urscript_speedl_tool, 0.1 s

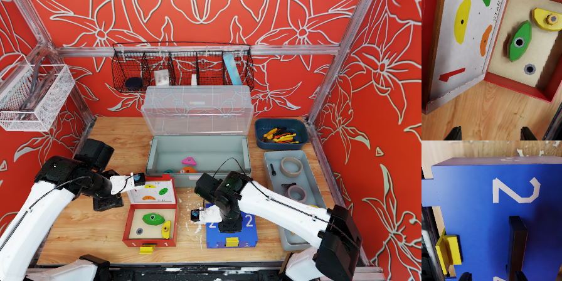R 52 746 281, 4 100 7, -2 -7 100, 31. L -292 661 332, 13 96 23, 28 19 -94, 49. Camera 877, -1 76 64, 100 1 0

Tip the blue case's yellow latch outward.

speedl(in_tool([-0.019, -0.031, 0.083, 0.01, 0.07, -0.03]), a=5) # right
rq_move(175) # right
speedl(in_tool([0.000, 0.000, 0.000, 0.00, 0.00, 0.00]), a=5) # left
rq_move(128) # left
